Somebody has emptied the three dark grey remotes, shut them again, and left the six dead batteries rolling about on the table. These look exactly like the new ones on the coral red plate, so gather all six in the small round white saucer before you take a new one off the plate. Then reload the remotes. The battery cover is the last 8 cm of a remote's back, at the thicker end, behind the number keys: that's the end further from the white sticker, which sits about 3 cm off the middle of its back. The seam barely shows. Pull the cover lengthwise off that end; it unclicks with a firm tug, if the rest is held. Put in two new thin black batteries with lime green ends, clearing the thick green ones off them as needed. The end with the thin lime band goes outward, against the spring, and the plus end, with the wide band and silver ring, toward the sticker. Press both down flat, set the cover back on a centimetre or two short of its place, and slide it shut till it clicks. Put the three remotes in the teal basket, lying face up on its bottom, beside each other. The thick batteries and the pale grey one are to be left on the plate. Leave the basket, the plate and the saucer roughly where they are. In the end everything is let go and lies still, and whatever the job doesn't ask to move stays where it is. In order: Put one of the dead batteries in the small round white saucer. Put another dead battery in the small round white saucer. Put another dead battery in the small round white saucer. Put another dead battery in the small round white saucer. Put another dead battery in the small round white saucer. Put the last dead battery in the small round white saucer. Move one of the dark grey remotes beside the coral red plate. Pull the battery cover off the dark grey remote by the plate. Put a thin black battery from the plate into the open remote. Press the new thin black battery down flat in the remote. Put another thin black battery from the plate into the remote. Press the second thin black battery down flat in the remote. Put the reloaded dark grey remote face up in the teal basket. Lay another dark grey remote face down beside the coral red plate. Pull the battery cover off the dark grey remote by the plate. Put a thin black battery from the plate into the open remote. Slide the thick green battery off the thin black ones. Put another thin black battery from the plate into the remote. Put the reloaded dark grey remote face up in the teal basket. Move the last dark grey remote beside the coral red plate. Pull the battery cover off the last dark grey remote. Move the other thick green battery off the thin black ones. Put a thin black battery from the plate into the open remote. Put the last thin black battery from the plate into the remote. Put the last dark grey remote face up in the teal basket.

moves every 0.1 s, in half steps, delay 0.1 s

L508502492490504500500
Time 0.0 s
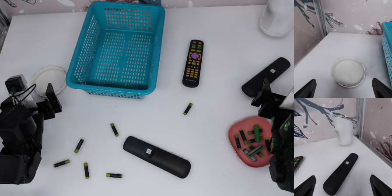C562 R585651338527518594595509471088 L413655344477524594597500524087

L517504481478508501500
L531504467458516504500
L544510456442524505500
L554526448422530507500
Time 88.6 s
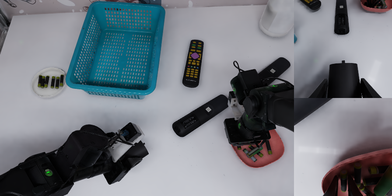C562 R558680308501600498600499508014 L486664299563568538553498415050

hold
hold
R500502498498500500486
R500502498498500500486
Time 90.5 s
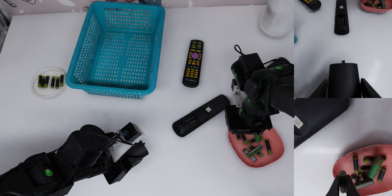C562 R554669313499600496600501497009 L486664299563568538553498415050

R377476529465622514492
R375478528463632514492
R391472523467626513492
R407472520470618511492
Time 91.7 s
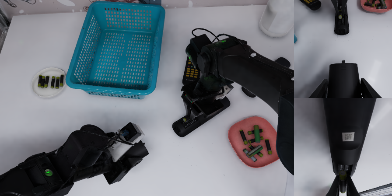C562 R524672326476595482555499417009 L486664299563568538553498415050

R496494496
R496494494
R496494494
R498494496
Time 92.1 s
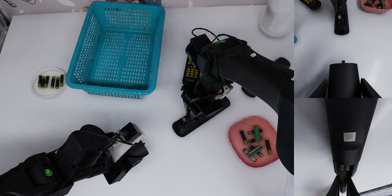C562 R524672326476595483554499416009 L486664299563568538553498415050

R498492498
R500492498
R500492500
R500492500
R500492500
R496502496500502500492
R494510494
R492512494
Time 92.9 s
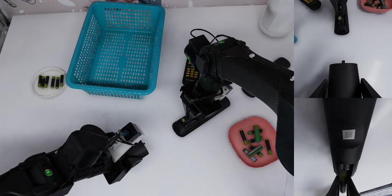C562 R523672325476595482554498416010 L486664299563568538553498415050

R494514500
R496514508
R498514510
R501510512
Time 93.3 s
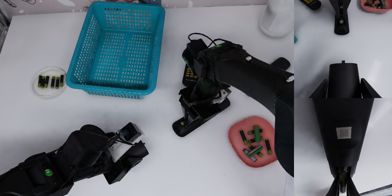C562 R523674323476595481554497416010 L486664299563568538553498415050

R505508514
R509508514
R513508515
R511508514
R509508514
R509508514
R507508514
R507508512
R507508512
R507508512
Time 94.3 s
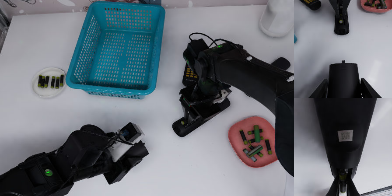C562 R523674324476595482553498415010 L486664299563568538553498415050

R502508510
R500506506
R498504504
R498500504
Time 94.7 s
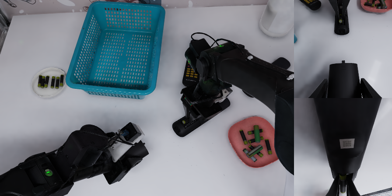C562 R524675325476595482554498416010 L486664299563568538553498415050

R498498502
hold
hold
hold
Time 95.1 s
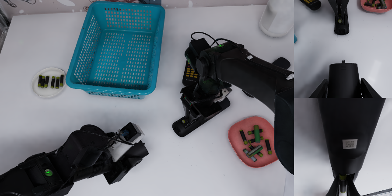C562 R524675326476595483554498416010 L486664299563568538553498415050

R500498500500502500514
R500498500500502500507
R496492498504502492505
R494486496509502486500
R490484494517502471500
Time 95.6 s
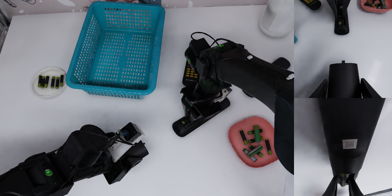C562 R524675326476596483553498416017 L486664299563568538553498415050

R484482491526502461500
R486478493526502463500
R496476498525506469500
R510478506519508479500
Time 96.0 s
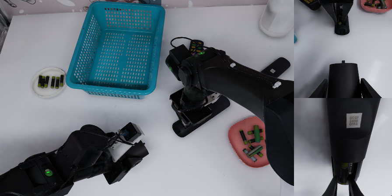C562 R519676323491599489556496417017 L486664299563568538553498415050

R516480509515508485500
R514480507512506491500
R510480506510506494500
R508480504510504496500
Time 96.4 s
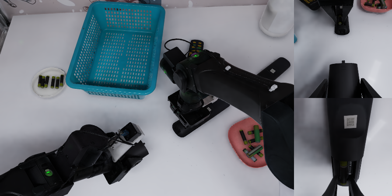C562 R520676323497600493554496416017 L486664299563568538553498415050

R506480504508504498500
R506482502506502498500
R504492498
R504502496
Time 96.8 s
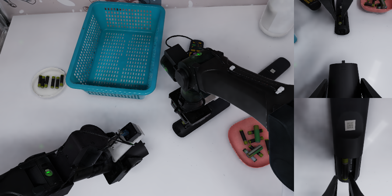C562 R521673325498600498552499415017 L486664299563568538553498415050

R502506494
R500504494
R500504494
R500504494
R502504496
R500502496
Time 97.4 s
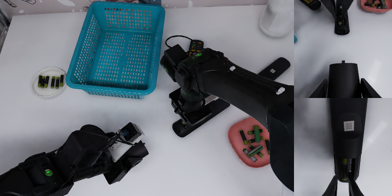C562 R521673324499600498552499415017 L486664299563568538553498415050

hold
hold
hold
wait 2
R500504498500498500491
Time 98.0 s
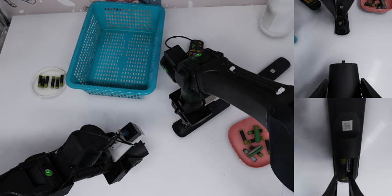C562 R521673324499600497552498415017 L486664299563568538553498415050

R500508496500498500491
R500512496
R498514500
R496516504
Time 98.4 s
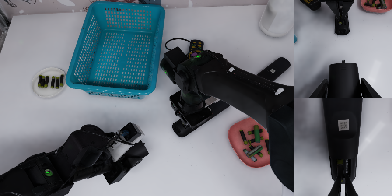C562 R522674323500600496553496415005 L486664299563568538553498415050

R496518506
R500528502
R502538498
R506546494
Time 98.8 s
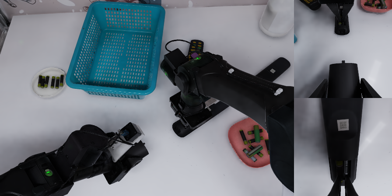C562 R522675322500600497553497415005 L486664299563568538553498415050

R506548492
R508556490
R508560490
R508556492
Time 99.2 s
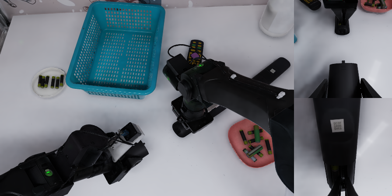C562 R522677321498600499553500415005 L486664299563568538553498415050

R508554490
R508554490492500496500
R508554490492500496500
R500522502492500496500
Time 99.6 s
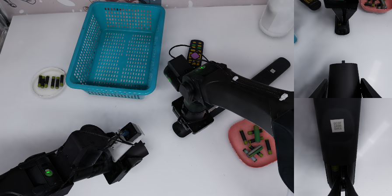C562 R522677321497600500553502415005 L486664299563568538553498415050

R493490514492500496500
R491492516494500496500
R493494516
R498500504
R500504502
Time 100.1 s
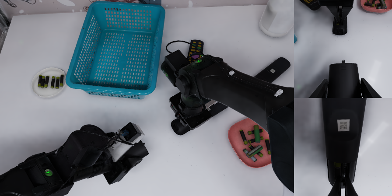C562 R521676323498600498553500415005 L486664299563568538553498415050

R498504504
R498504506
R498504506
R498504506
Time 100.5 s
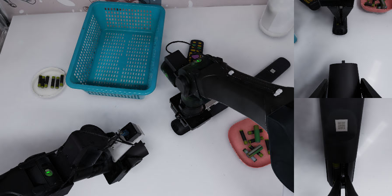C562 R521676323499600498553499415005 L486664299563568538553498415050

R498502504
hold
hold
hold
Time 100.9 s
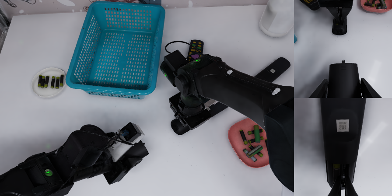C562 R521676323499600497553498415005 L486664299563568538553498415050

R500478500
R500456500
R541448486500478500500
R583446470498458500500
R628454452498436500500
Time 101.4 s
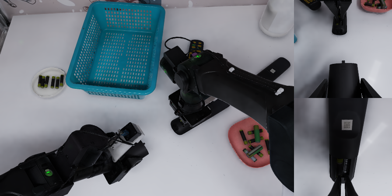C562 R522673323499600497557498418005 L486664299563568538553498415050

R656460447500422500500
R660470443500410502529
R654478443500400502529
R648482447502396502516
